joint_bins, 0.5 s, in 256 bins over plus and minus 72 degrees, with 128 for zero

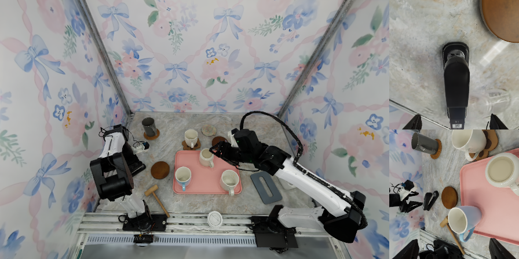R joints 47 72 71 -40 -7 61, 237 -25 275, 42 63 -65, -2 -72 -70, 73. L joints 22 96 72 -66 0 73, 274 415 99, -2 0 -100, -78 -63 1, 63. Camera -133 79 902, 63 0 -78, 1 -100 1

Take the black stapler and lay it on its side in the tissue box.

128 128 128 128 128 128 198 128 132 115 151 128 127 175
